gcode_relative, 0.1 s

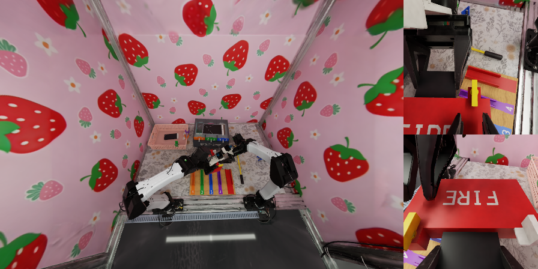R 247 -52 177, -25 91 -34, 97 26 -1, 60. L 179 -10 220, 21 -71 -67, -96 -28 0, 23. Camera -119 87 893, 63 -2 -77, -3 -100 0

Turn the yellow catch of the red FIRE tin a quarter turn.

T1 G91 G1 X0.0 Y0.0 Z0.0 A0.0 B0.0 C0.0 S19.0
T2 G91 G1 X0.0 Y-0.3 Z0.3 A0.1 B0.0 C-0.1 S22.0
